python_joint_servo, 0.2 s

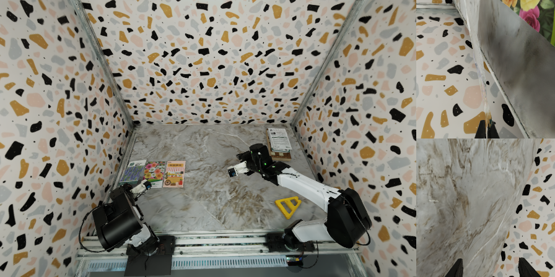R joints 30 80 50 -12 0 -90, 344 -109 162, 65 37 -66, 58 33 75, 50. L joints 37 81 4 53 9 94, 262 472 65, 81 42 -42, -37 -20 -91, 2. Camera -132 77 902, 64 -3 -76, -3 -100 2
right.servo_j([0.520, 1.389, 0.870, -0.206, 0.003, -1.569])
right.gripper.move(0.050)
left.servo_j([0.654, 1.422, 0.064, 0.925, 0.158, 1.641])
left.gripper.move(0.002)

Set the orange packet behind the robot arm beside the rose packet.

left.servo_j([0.665, 1.567, 0.096, 0.963, 0.173, 1.673])
left.gripper.move(0.000)
